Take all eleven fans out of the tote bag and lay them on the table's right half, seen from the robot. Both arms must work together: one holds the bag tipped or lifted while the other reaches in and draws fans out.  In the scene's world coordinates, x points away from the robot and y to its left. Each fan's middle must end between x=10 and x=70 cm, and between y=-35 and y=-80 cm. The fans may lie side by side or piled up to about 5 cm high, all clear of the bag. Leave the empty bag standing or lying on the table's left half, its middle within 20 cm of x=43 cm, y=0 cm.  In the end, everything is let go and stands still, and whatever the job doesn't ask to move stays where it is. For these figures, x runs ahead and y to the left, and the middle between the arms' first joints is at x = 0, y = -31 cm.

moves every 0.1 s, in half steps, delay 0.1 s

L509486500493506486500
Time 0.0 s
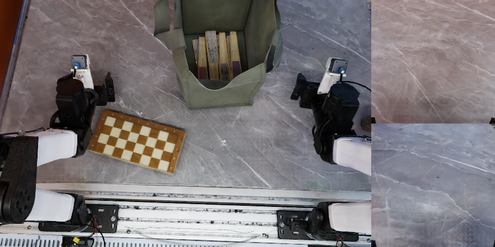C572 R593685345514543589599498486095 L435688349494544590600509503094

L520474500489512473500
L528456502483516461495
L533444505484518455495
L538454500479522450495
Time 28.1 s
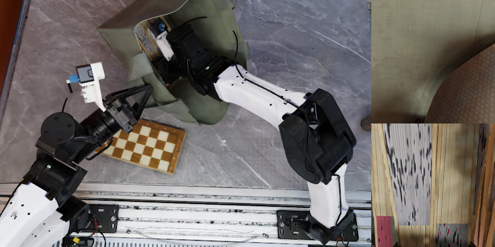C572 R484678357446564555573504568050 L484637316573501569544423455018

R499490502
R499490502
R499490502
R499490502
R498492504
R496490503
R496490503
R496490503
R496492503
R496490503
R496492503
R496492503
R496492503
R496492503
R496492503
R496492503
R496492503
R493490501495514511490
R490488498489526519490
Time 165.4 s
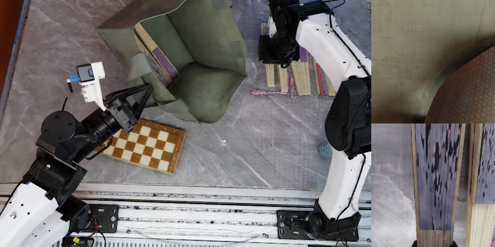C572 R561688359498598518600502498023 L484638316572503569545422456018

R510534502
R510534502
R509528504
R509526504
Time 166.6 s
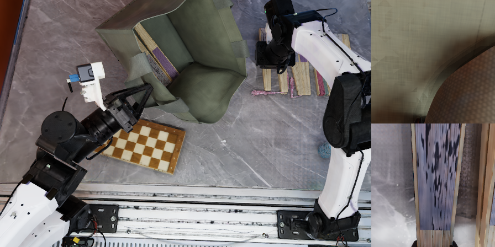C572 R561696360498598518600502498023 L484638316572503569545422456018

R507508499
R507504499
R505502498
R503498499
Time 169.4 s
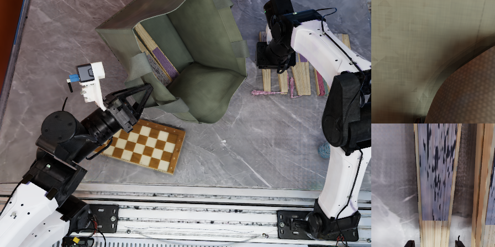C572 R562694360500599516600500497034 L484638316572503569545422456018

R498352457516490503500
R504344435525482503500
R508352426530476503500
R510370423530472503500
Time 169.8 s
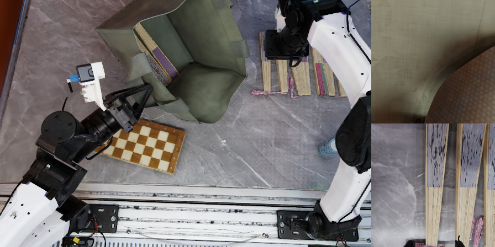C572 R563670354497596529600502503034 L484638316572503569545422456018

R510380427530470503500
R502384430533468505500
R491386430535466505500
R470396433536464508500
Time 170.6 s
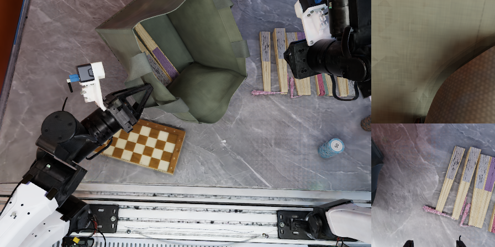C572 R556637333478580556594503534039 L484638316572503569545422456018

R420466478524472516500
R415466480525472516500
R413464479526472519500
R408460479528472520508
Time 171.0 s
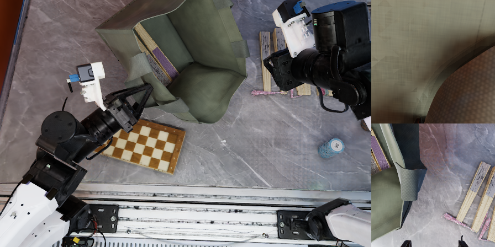C572 R544634328466574558588504548039 L484638316572503569545422456018

R407458481527474522508
R407458482527474522505
R404472492526478521507
R404486501522480519507
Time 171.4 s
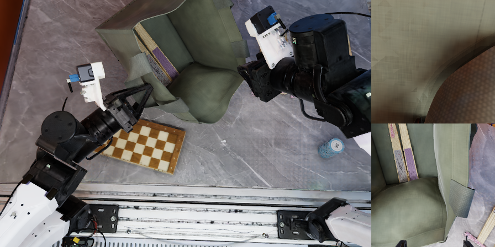C572 R530631325453566558579503561049 L484638316572503569545422456018

R404494510519484520500
R414512528515490516507
R422532543510496511507
R428544550506498507500
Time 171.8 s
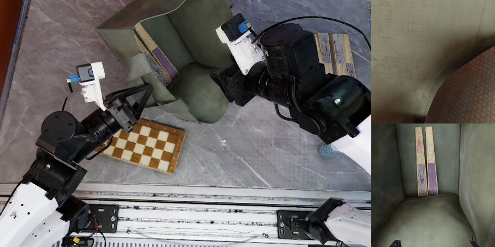C572 R517634326445562556574504568059 L484638316572503569545422456018

R432546550504500506507
R436544552504500506506
R437540550506502507500
R453516538507502508500
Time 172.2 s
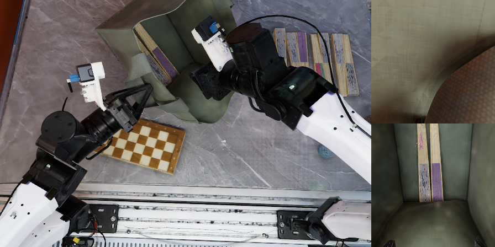C572 R509647333447565554573504568064 L484638316572503569545422456018

R451512539508502511507
R446510543510502511507
R438522552508502511505
R450514540507502508500
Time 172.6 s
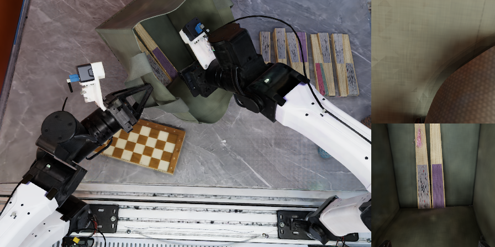C572 R503654338447566553573504568071 L484638316572503569545422456018

R451516539506502510500
R447514541508502511500
R437524550510502511500
R451520539508502511500
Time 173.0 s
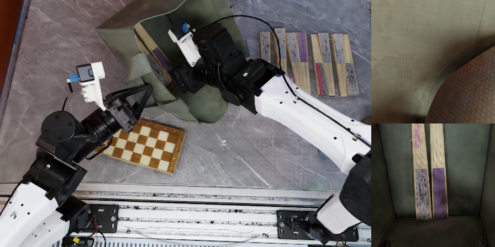C572 R497662343448567553573504568072 L484638316572503569545422456018

R454526536508502511500
R450522540510502511500
R442526548510502511500
R451522539508500511500
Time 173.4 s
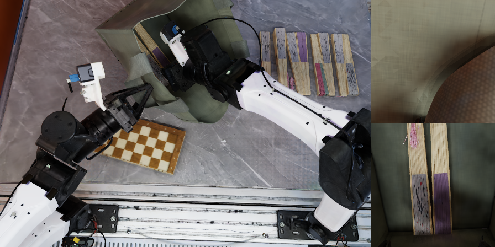C572 R492670348448567552573504568072 L484638316572503569545422456018

R459516531508500511500
R462504529510502511500
R459500531510502511500
R460504528508502511500
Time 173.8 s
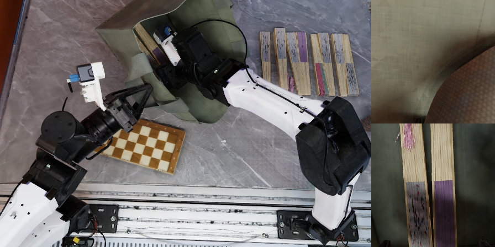C572 R488676352448567553573504568072 L484638316572503569545422456018

R466504521506500510500
R472502518506500510500
R474498517506500510500
R473496516506500510500
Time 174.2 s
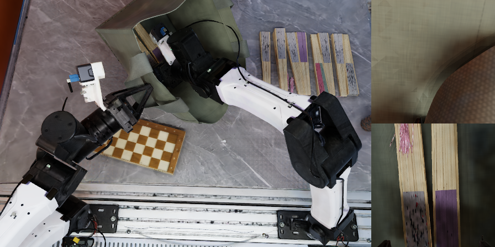C572 R486679353448567553573504568072 L484638316572503569545422456018

R472496518506500510500
R473498516506502510500
R476496513507502508500
R480492510507500508500
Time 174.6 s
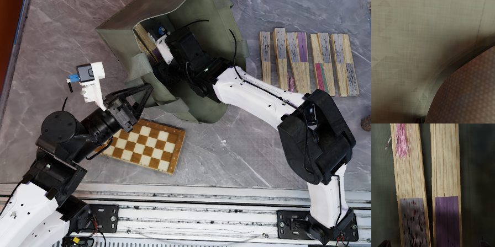C572 R485681355448567553573504568072 L484638316572503569545422456018

R481486508507500508500
R481484508506500510500
R481484508506500510500
R483486508507500508500
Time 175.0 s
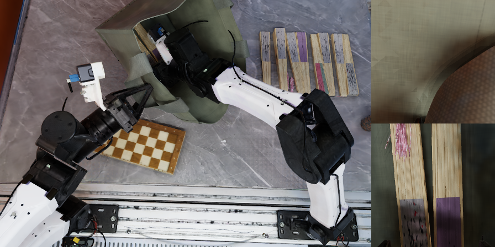C572 R484681355447566554573504568072 L484638316572503569545422456018

R484488506506500507500
R489494504
R495498502
hold
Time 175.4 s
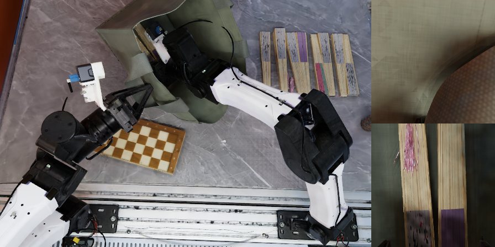C572 R482679356445563555573504568072 L484638316572503569545422456018

hold
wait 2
R500510504502498496500
R498518510503494495500
R497520512503492495500
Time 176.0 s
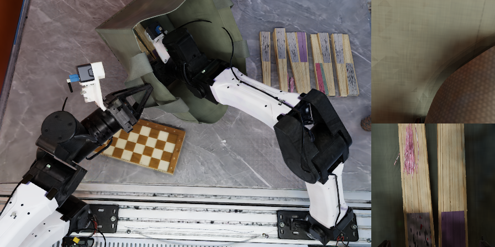C572 R482680356445563555573504568072 L484638316572503569545422456018

R500514509504494495500
R502502505504496497500
R497498507
R498502510
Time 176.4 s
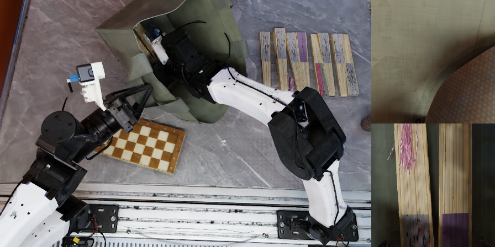C572 R481682357445563555572503569072 L484638316572503569545422456018

R497504512
R497510512
R494512513
R495508511
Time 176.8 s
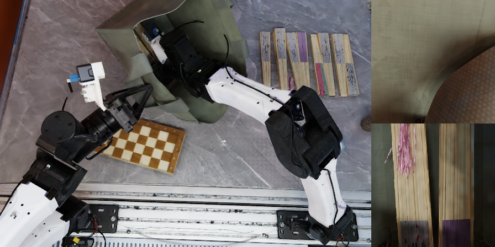C572 R480684358445564555572503569072 L484638316572503569545422456018

R498504508
R501500507
R502496505
R502496505
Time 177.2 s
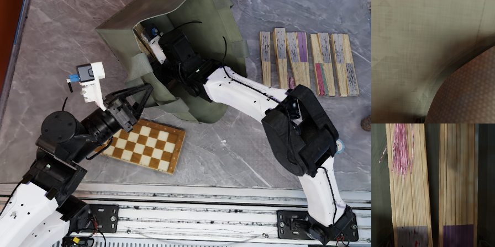C572 R479685359445563555572503569072 L484638316572503569545422456018

R502498505
R503498504
hold
hold
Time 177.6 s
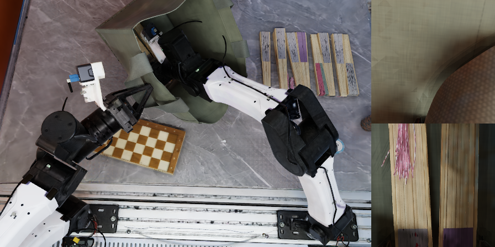C572 R479684359445563555572501570072 L484638316572503569545422456018

hold
R500500500500498500460
R502502501500500500460
R502502501500500500460
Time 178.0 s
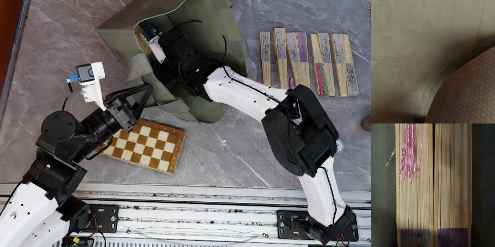C572 R479684359445563555571501570054 L484638316572503569545422456018

R502502501500500500460
R502502501500500500460
R502502501500500500460
hold
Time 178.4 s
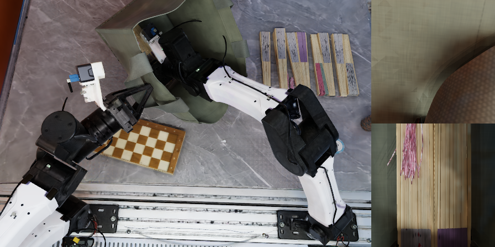C572 R479684359445563555571501570054 L484638316572503569545422456018

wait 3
R497488501495510506490
R495474502490518511490
R492470503484530519490
R490466502479538526490
R491468500477544529490
R489472495476546528490
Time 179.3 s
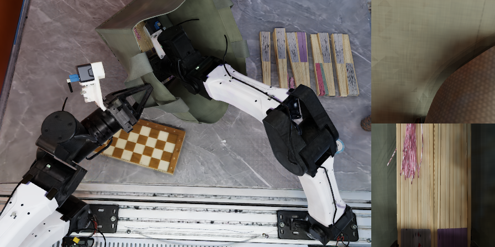C572 R479682361447562557580514559054 L484638316572503569545422456018

R495462487475548530490
R502450481475550530490
R525426461475546526490
R544394445475540524490
